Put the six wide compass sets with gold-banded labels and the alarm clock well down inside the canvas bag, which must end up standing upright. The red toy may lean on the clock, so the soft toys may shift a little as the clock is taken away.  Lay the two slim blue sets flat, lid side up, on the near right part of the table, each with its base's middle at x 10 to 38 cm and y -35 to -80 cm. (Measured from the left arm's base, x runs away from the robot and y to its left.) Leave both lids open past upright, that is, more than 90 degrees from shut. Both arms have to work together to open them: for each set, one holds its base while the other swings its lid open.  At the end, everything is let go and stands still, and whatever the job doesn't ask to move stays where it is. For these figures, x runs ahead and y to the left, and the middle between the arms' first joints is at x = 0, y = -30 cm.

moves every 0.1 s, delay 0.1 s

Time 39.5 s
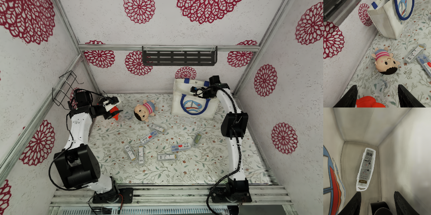C550 R559688430440570539520466592050 L442659384560544567544552426058

R489418498524491501500
R488423498524492500500
R488428498522492500500
R489421496525493496500
R489429498523494496500
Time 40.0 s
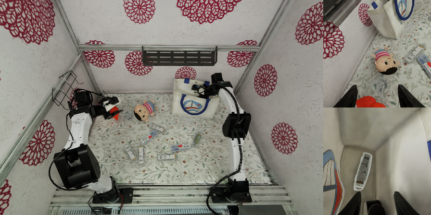C550 R559680430438567542517460590050 L442659384560544567544552426058

R487427496524495490500
R482426494525495485500
R477429492526495480500
R479432494524495485500
R481432494524496483500
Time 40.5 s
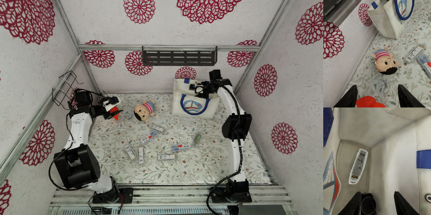C550 R556673428450572548508448585050 L442659384560544567544552426058

R480430493523499486500
R477427491523500487500
R479429491521499493500
R470420479517499501500
R478427482515498504500
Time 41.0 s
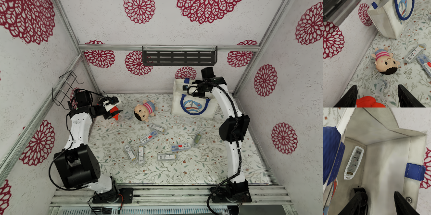C550 R550667426464575555498440580050 L442659384560544567544552426058

R472422473512500509500
R479428480513500509500
R481433484513499508500
R475438477511498510500
R471443468508500511500
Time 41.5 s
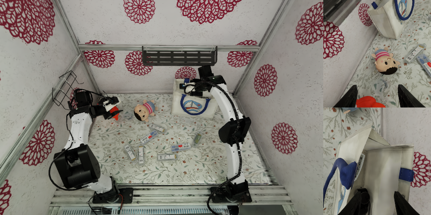C550 R545660421464574556502440580050 L442659384560544567544552426058

R464445459505500513500
R467444468508499512500
R473447478509497511500
R475462477507498511500
R473472471504499512500
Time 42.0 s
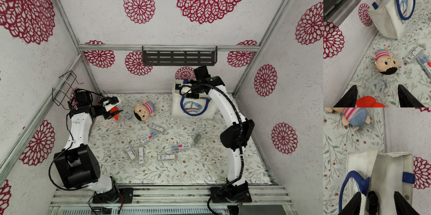C550 R537656411462575554508444583050 L442659384560544567544552426058

R467475463503500514500
R466460473508499515500
R465460478511499516500
R467469480509500517500
R466481477506500517500
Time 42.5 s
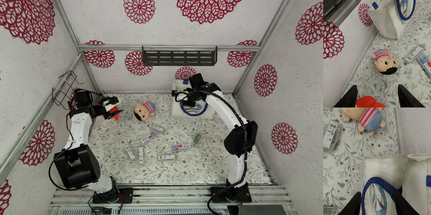C550 R532664400461579547515455588050 L442659384560544567544552426058

R468474483508499516500
R467472488509499517500
R467474489509500518500
R465480487508500519500
R467474490508499517500
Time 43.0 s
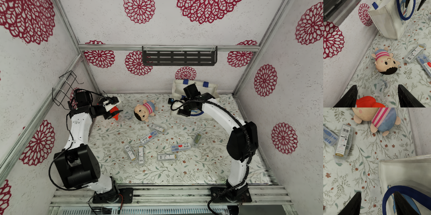C550 R526677393459581542523465591050 L442659384560544567544552426058

R465476493508499518500
R465478496507499519500
R464489493505500520500
R466482495506499518500
R464484497506499519500
